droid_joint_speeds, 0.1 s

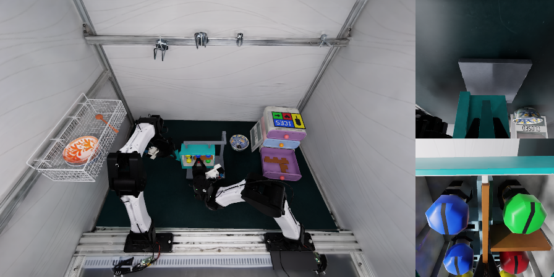R joints 67 125 65 57 61 94, 334 97 151, 99 10 -3, -3 1 -100, 3. L joints -2 111 97 -76 25 -92, 363 224 145, -2 -43 -90, 100 0 -2, 10. Camera -125 64 865, 64 -2 -76, -1 -100 1

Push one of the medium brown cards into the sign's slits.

[-0.01, 0.04, 0.16, -0.21, 0.08, 0.08, 1.00, 0.00, 0.00, 0.00, 0.00, 0.00, 0.00, 1.00]
